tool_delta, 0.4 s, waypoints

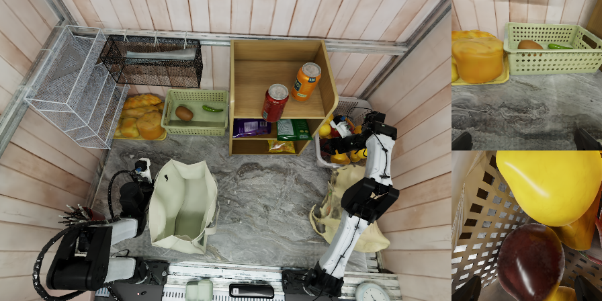R 447 858 421, -36 89 28, 90 25 35, 86. L -276 826 317, 17 28 94, 99 -7 -16, 93. Camera 930, 0 91 42, 100 0 0

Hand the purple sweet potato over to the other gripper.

R496512529494497503501 L500500500
